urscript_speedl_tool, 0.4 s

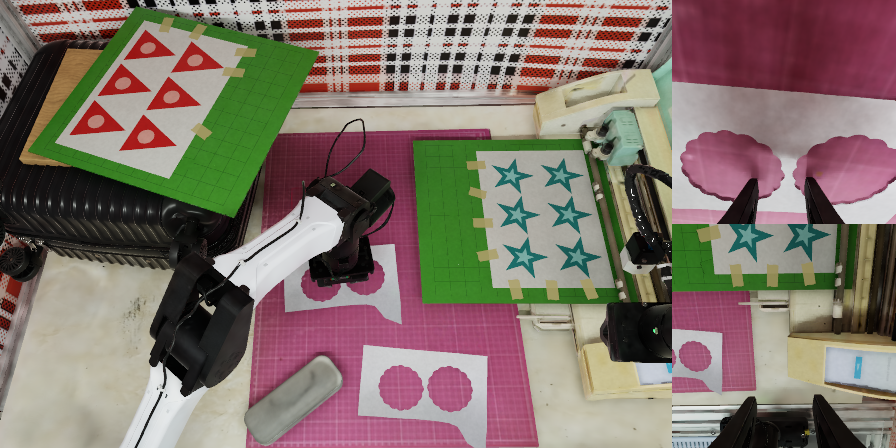R 343 694 196, 0 97 25, 100 0 -1, 43. L -26 882 351, -2 100 -4, 99 3 14, 32. Camera 902, -3 89 46, 100 4 0

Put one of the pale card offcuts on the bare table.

speedl(in_tool([0.000, 0.000, 0.000, 0.00, 0.00, 0.00]), a=5) # right
rq_move(136) # right
speedl(in_tool([-0.006, -0.005, 0.032, -0.01, 0.00, -0.01]), a=5) # left
rq_move(167) # left
